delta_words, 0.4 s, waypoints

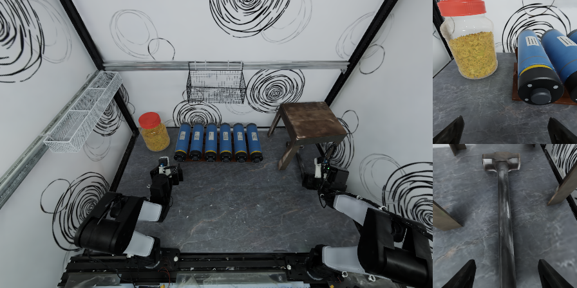R 454 729 410, 8 65 76, 99 0 -10, 71. L -225 697 442, -9 23 97, 100 4 9, 93. Camera 798, 0 77 64, 100 0 0

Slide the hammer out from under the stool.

R near 2 tipnear 2 ccw 2 close 1
